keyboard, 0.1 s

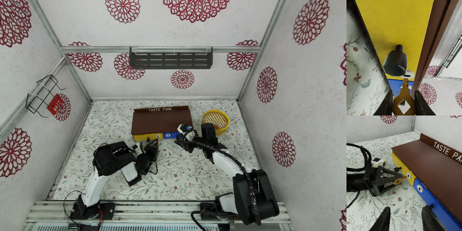R 22 726 446, -81 41 43, 47 0 88, 41. L -107 828 483, 32 9 94, 0 -99 10, 30. Camera 894, -1 77 64, 100 1 0

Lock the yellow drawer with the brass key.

L> d1 s1 x11
